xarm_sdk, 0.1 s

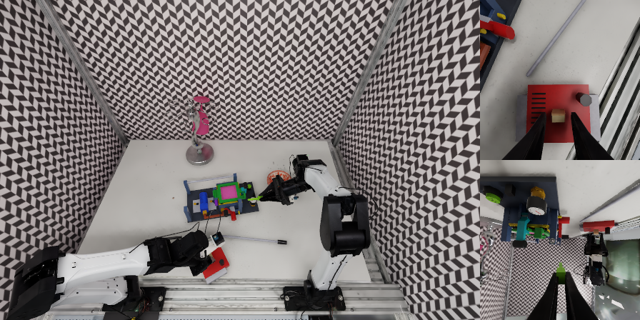R 307 -142 153, -7 87 -49, -99 -11 -6, 11. L 125 54 52, 26 -44 -86, -87 -50 0, 36. Camera -107 -60 880, 63 0 -77, 0 -100 -1
right.set_servo_cartesian([307.2, -141.8, 152.7, -172.7, 60.5, -77.2])
right.set_gripper_position(107)
left.set_servo_cartesian([125.0, 54.4, 51.7, -179.8, -30.7, -60.3])
left.set_gripper_position(335)

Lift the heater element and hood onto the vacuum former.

right.set_servo_cartesian([307.2, -141.8, 152.7, -172.6, 60.5, -77.1])
right.set_gripper_position(0)
left.set_servo_cartesian([125.3, 54.5, 40.9, -180.1, -29.7, -61.0])
left.set_gripper_position(341)
